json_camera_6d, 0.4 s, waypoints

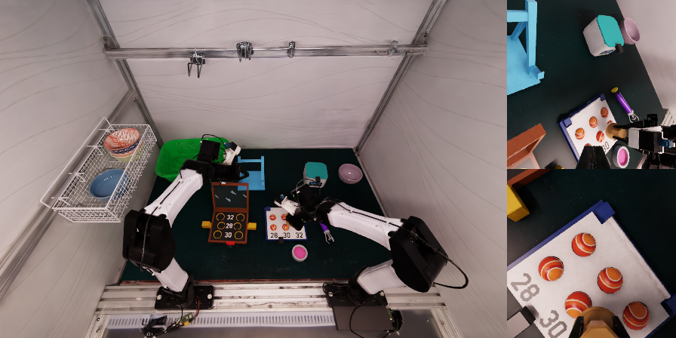R 150 203 859, -33 31 89, 59 -67 46, 22. L -31 22 811, 75 12 65, 66 -9 -75, 0. Camera 874, -1 -65 -76
{"right": {"position": [0.150, 0.203, 0.859], "rotation": [-0.738, -0.673, -0.039, 0.586, -0.670, 0.456], "gripper": 0.022}, "left": {"position": [-0.031, 0.022, 0.811], "rotation": [0.028, -0.989, 0.144, 0.656, -0.090, -0.749], "gripper": 0.000}}

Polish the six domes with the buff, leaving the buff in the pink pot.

{"right": {"position": [0.104, 0.185, 0.861], "rotation": [-0.714, -0.591, -0.376, 0.306, -0.746, 0.591], "gripper": 0.000}, "left": {"position": [-0.031, 0.023, 0.811], "rotation": [0.028, -0.989, 0.142, 0.657, -0.089, -0.749], "gripper": 0.000}}
